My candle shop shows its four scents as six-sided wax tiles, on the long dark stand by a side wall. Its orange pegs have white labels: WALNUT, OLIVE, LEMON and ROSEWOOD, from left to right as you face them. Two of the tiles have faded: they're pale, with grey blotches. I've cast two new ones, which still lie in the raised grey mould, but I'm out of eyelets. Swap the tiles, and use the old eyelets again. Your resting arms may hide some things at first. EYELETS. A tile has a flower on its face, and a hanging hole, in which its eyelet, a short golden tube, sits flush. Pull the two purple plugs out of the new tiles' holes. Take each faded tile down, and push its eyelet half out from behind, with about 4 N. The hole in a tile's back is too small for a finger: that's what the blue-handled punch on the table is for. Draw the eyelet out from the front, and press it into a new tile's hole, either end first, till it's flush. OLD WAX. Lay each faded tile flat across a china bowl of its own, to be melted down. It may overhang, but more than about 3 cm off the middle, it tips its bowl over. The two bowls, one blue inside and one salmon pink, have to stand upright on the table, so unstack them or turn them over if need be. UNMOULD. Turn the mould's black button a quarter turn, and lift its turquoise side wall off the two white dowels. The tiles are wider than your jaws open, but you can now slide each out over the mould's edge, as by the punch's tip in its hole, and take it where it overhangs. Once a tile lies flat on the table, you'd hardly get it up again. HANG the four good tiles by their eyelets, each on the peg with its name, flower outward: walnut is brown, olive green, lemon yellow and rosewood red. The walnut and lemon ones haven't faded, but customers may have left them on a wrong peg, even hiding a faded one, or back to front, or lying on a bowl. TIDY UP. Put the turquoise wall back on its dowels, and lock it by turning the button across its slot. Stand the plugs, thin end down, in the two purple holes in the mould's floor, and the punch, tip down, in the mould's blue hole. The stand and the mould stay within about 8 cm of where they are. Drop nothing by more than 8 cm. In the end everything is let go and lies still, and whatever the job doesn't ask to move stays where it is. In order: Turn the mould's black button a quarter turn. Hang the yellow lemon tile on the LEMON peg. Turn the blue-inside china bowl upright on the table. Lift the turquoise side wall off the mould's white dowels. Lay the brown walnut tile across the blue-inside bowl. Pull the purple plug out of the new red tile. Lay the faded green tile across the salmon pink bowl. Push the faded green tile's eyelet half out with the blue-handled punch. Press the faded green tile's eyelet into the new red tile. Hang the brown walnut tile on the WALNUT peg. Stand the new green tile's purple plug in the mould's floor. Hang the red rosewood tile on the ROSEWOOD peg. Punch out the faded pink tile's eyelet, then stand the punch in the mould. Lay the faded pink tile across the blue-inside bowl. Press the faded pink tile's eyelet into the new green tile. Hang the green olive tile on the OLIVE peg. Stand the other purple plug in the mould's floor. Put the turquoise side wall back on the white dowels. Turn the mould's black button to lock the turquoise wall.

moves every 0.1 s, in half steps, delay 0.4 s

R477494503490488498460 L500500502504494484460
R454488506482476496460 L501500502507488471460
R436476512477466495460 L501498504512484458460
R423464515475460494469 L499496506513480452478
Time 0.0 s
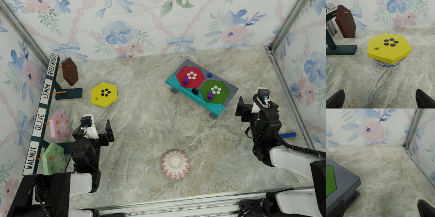C562 R585679357515528595599491487093 L429688339489528595599503511093

R417474512471456493478 L497494505516478448488
R419490504465454492493 L497490505517478446500
R420496498463454489500 L495492505517476444500
R421496496463454489500 L495490505517476444500
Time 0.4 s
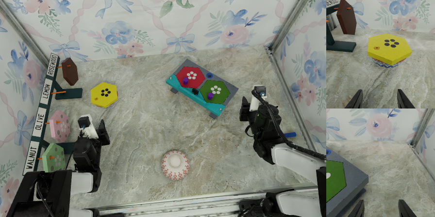C562 R580677358506535593599490497037 L429689339488528595598491515040

R418496497463454489500 L497492505517476444500
R421502496461454489500 L496494507517476444500
R423506494461452489500 L498494510517476444500
R426506493461452489500 L497494512517474444500
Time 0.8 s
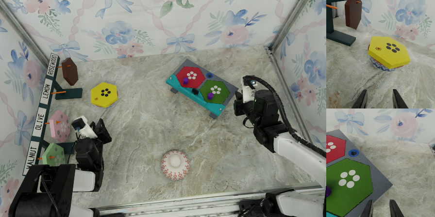C562 R569672361489547588597488519022 L430689340486525596591466523033

R426506491463452489500 L501490515519474445500
R427504489463452489500 L501490515519474445500
R427504487465450490500 L501496513517474444500
R427504485465450490500 L501498513517474444500
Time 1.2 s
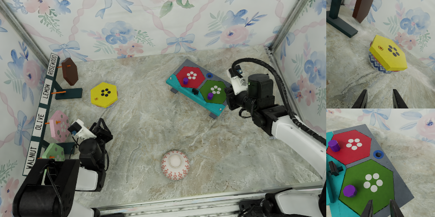C562 R557670363473560575591489541022 L431690340483524595576442529033

R429514488467454490500 L503500513515476444500
R427524487467456492500 L503502513515476444500
R438542492473468494500 L505504513513476444500
R450554495481478495500 L507512514511476445500
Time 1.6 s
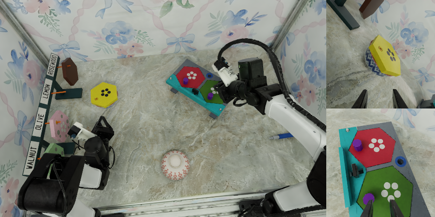C562 R547668366462572558579493561022 L433690342479523595555423531033

R469542491488486497500 L504512509507482461500
R479520493494492501500 L502518509505482460500
R486500497498494501500 L502520511506480458500
R488496497 L503520523509482461500
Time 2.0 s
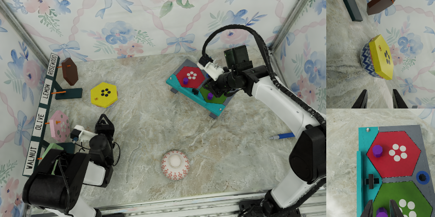C562 R537672368456579542567499574022 L435689344476522595530409528033

R488496497 L499520531510484467500
R488496497 L493518529510486476500
R490498498 L490508524510490484500
R493500496 L489500522510492492500
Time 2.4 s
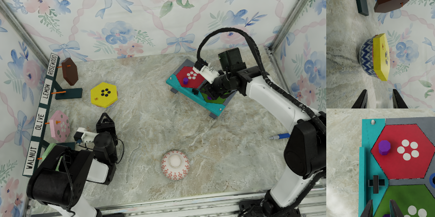C562 R535676367456581538565500576022 L437690346474522594508404525033

R497502497 L489498520509494496500
L487500522508496500500
L485500521508496500500
L483500519506496501500
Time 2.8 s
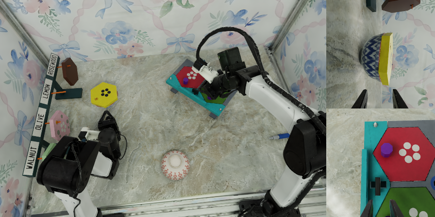C562 R534676367454581537564501577022 L437694350473522594496403522033

L489498514
L492498508
L492500506
L493504504
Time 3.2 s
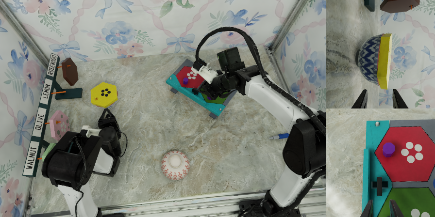C562 R533676367454581536563502577022 L437694353472520594495402519033

L493504504
L493504504
L493504503
L498502501
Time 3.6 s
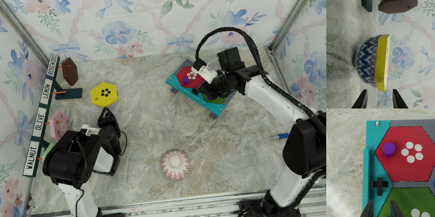C562 R533676367454581536563502577022 L436693354472518594494402517033

hold
hold
hold
hold
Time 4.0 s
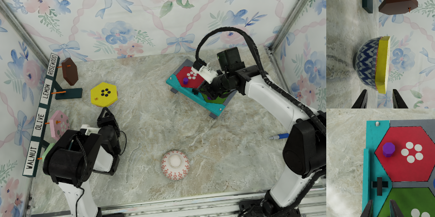C562 R533676367454581536563502577022 L435694354471518594494402517033

hold
R491510504502500500500 L497504505502500500500
R484518509504498501500 L495506511504500501500
R484520509 L493504511
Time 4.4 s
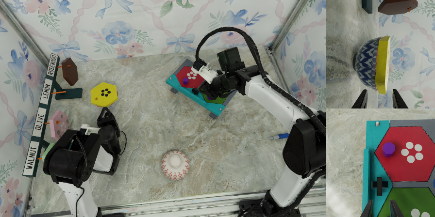C562 R533676367454581536563502577022 L435694354471518594495402517033

R486526509 L493500511506500501500
R489526510 L493496513506500499500
R492526506 L495498511
R492526506 L496498509
R494524507 L497496505504500501500
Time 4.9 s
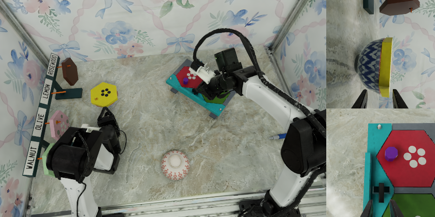C562 R531677368453580536562501578022 L435695355470517594496401517033

R494526507 L496498507
R496524507 L495500505
R499518504 L494498507504500501500
R501514502 L496498509
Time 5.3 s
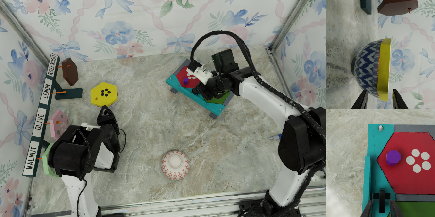C562 R529680369453580536561500579022 L434695357470515594496401514033

R504510501 L496500507
R504510501 L497498503
R504510501 L498498501
R506512499
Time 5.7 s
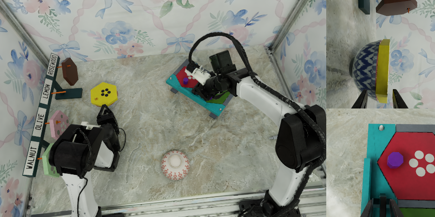C562 R528682370452580536561500579022 L434695358470513595496401513033

R504510499
R505512497
R505510497
R503508497
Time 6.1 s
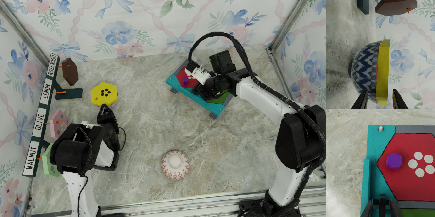C562 R528681370452580537561500579022 L433695359470513595497401512033

hold
hold
hold
hold
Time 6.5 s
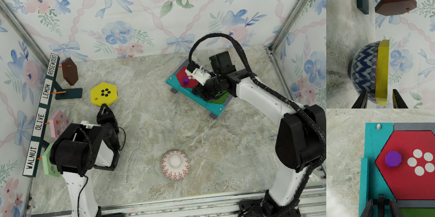C562 R528682370453580537562500578022 L433695359470513595497401512033

hold
R500500500500500500478 L500500500500500500468
R500500500500500500478 L500500500500500500468
R500500500500500500493 L500500500500500500486
R500500500500500500493 L500500500500500500486
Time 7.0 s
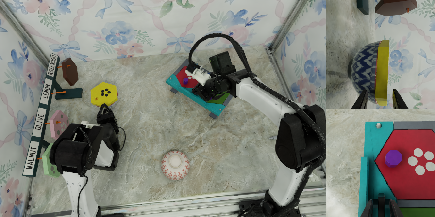C562 R529683370454580537562500578022 L433695359470513595497401512033

R500500500500500500493 L500500500500500500486
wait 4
R500500500500516500493 L500492500
R502500500500532500493 L500482500
R502500500500548502493 L500472500
R501500502500554500493 L500464498
R503500503500558500493 L505464497502490500490
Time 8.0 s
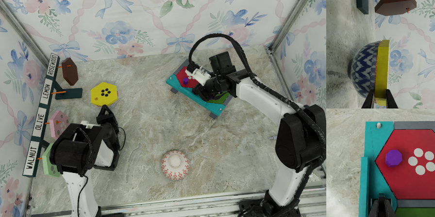C562 R529683370454580537563500578008 L433695359470512595497401512016

R504500501500558500493 L509464496504480499490
R504500501502560500493 L513466495506472499490
R504500501502560500493 L515466495509468498490
R504500501502560500493 L512466494509464498490
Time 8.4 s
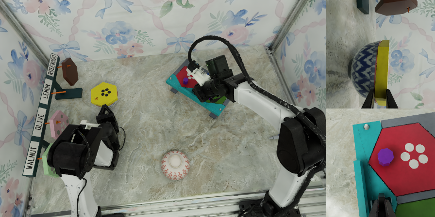C562 R529683370462581546577500564008 L433695359470515594497401514016

R502500500502558500493 L506466493511460496490
R502500500500558500493 L504468491511458496490
R502500500500558500493 L505470489512458494490
R502500500498558500493 L503478486509458496490
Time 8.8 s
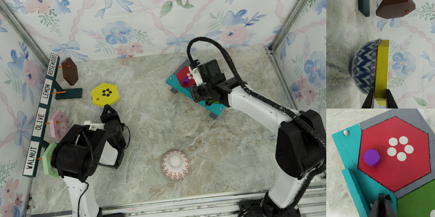C562 R529683370477581555592500539008 L436694359462516591498401516016

R502500500498556500493 L504484484507458496490
R502500500498556500493 L501496486507464496490
R502500500500556500493 L499504485505470497490
R502500499500556498493 L497510485505480497490
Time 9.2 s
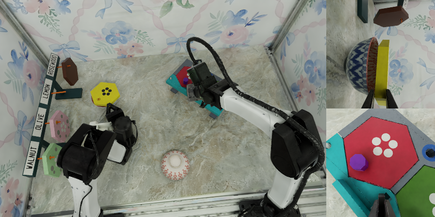C562 R530683370494580560599500511008 L439692359448514584497401514016

R502500499500554498493 L497508487505486497490
R502500499500554498493 L500498490507490497490
R502500499500554498493 L503490495509492496490
R502500499500554498493 L503488495509492496490
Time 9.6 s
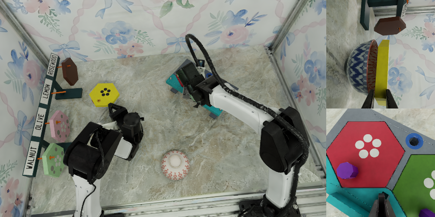C562 R530683370511580558598500481008 L439692359437513577495401513016

R502500499500552498493 L503488495509494496490
R502500499502536499493 L505486495509494496490
R500500500502520499493 L505486495509494496490
R500500500503508497493 L505488497507496496490
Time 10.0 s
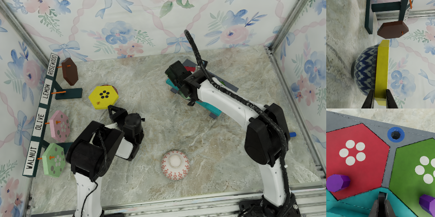C562 R530683370528581552589499454008 L439694358435513575495401513016

L502490499507496497490
L500492500
L500492500
hold
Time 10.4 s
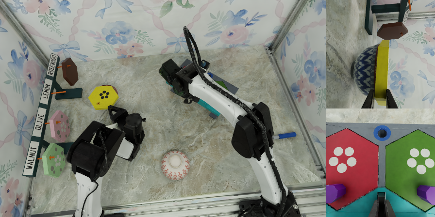C562 R531683370537581546579499439008 L439694357434513574494401512016

hold
hold
hold
hold
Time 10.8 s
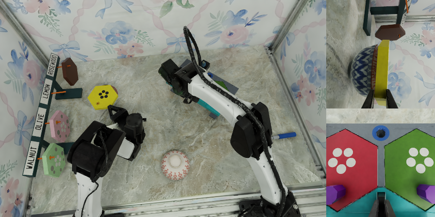C562 R531683370538581546578500437008 L439693357433511573493401509016

hold
hold
hold
hold
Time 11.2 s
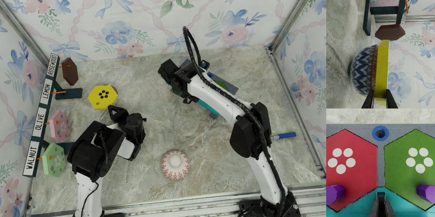C562 R531683370538580546578499437008 L439693357433511573493401509016

R500500502500498500515 L500504502
R500500502500498500515 L500508502
R500500502500500502512 L500512502
R508494500 L500516502
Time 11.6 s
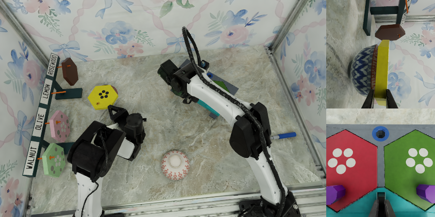C562 R531683370539580546578499437008 L439693357433511573493401509016

R512490501 L500516500
R510490500 L500512500
R499474487504500507500 L500508502498502500520
R489458477510500511500 L500506502498502500520
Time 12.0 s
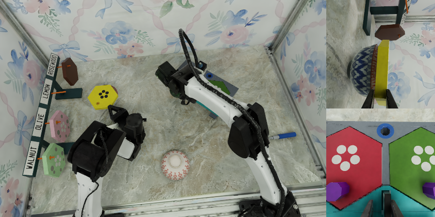C562 R529684370539579548578499438022 L439693357433511573493401508016

R484442463515500514500 L500508502498502501517
R477424456521498517500 L500512500
R478424437516496518540 L500514498493502503500
R485428425513494515540 L500516498493502503500
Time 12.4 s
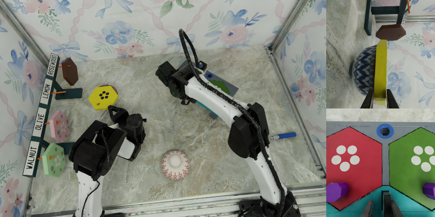C562 R529684370539579548578499438022 L439693357433511573493401508025

R494438419507494514535 L499516498493502503500
R499456440504496511514 L499514498493502503500
R500460438502496511507 L497510497493510503500
R500464428499496512500 L492506498494520501500
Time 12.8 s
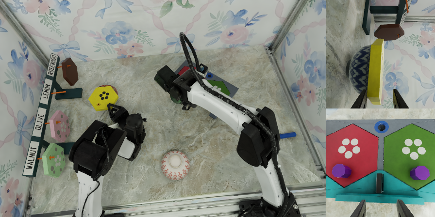C562 R527677362534578552580505441051 L439693357433510573492401506034

R500464410495492511500 L490504498496526501500
R499464426497494512500 L487490501500520500500
R497468425497494512500 L490478508504522499500
R498478419494494509500 L490478506502526499500
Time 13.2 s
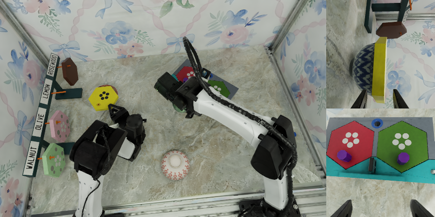C562 R526671353530578555582508444074 L440695357435512575493401509034

R496484403490492506500 L487478505502530499500
R496484419492494506500 L489478504502524499500
R494490421492494506500 L490478506504526501500
R492500420490494506500 L493478504504528501500
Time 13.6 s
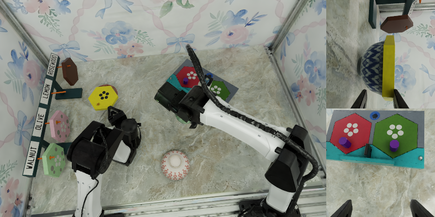C562 R525667342525579556585510448074 L439697357444514582494401513034

R486508409487490503500 L491478504504530501500
R487506423489492504500 L493478504502524500500
R486510427489494502500 L493478504502526500500
R484518428489494502500 L493478503502528500500
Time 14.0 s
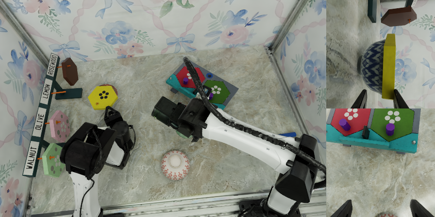C562 R523666330521581555588509453074 L437697357455516588494401515034

R478526419488492499500 L491478502502530500500
R483524432488494499500 L496478501504524501500
R483528432488494497500 L499480506504518501500
R481536432487494495500 L500480508506514501500
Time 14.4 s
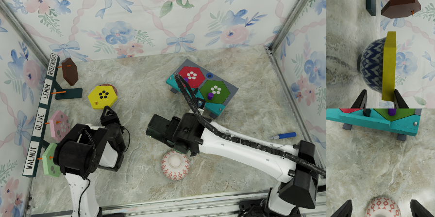C562 R518668320518583553591507459074 L436697357467517593495401516035

R475546422485492492500 L497480512506510501500
R481542432485494492500 L495480511506506501500
R485546441487496493500 L496480509506504501500
R489544450487498493500 L496480507
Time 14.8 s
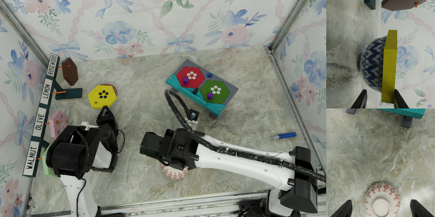C562 R513670310514584552593507465074 L434697358476518595496402518035

R489546452489496493500 L494480507
R489544452489496493500 L495480505
R494534464491498496500 L493480504
R502532482492500498500 L493482504
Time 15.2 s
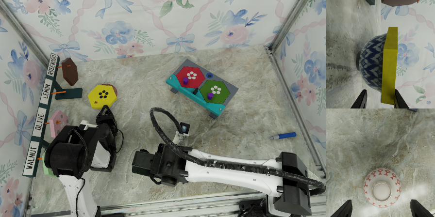C562 R508675301513586549595503470074 L435697358480518596496402518035

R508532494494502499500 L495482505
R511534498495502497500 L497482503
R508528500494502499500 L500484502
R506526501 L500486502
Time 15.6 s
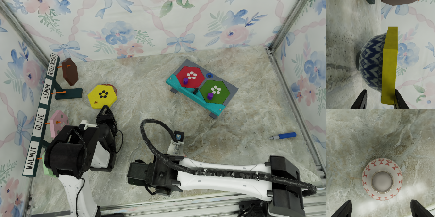C562 R505680296513587547596500474074 L435697358481518596496402518035

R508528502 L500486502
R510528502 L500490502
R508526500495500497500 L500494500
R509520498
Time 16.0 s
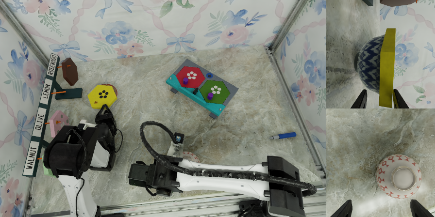C562 R506683296513587547596500474074 L434697359480518596497402517035

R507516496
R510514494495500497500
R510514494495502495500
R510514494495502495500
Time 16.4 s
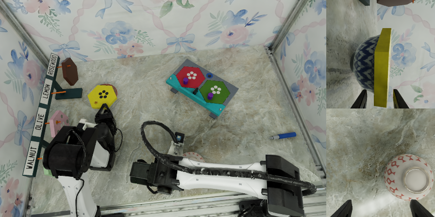C562 R506685297512588547596501473074 L434695359480516597497401516035

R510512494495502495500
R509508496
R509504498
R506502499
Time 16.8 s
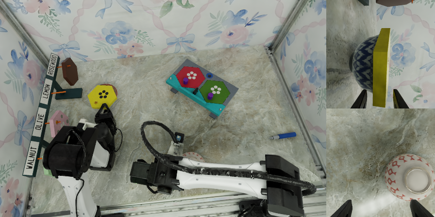C562 R506686297512588546596501474074 L434695359480516597497401515035

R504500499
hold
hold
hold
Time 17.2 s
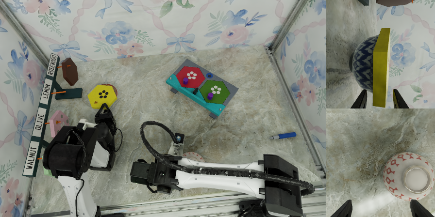C562 R506687296514588545596499473074 L434695359480516597497401515035

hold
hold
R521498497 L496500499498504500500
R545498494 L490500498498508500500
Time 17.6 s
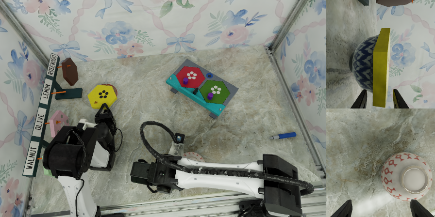C562 R507687296515588544596497473074 L434695359480516597497401515035

R561494492501500504500 L486500497498510500500
R550478495504500511500 L487502495498510501500
R533470499504500517500 L493502494498510501500
R512476501503500515500 L499502496498510501500
R509490506504498511500 L497500495500510502500
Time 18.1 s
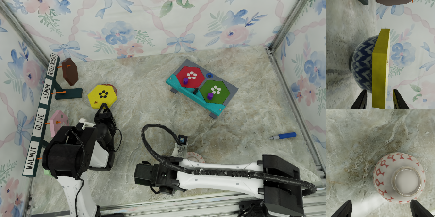C562 R513690295519588543596492473074 L433695359482515597496401515035

R506498508502498511500 L495498495500508502500
R510500509502498509500 L495498495500508502500
R506494508504498511500 L495498495500508502500
R499490506504498511500 L497496495500506502500
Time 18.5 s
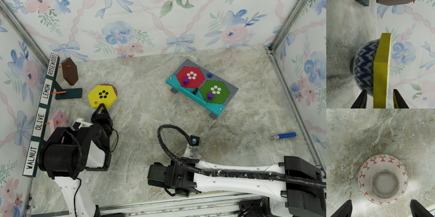C562 R520688294518588544596494473074 L431695359485516598497401516035

R495486505504498511500 L496496499
R490484506504496511500 L495496503500506502500
R492484506502496509500 L496500509
R493484504502498509500 L495502513
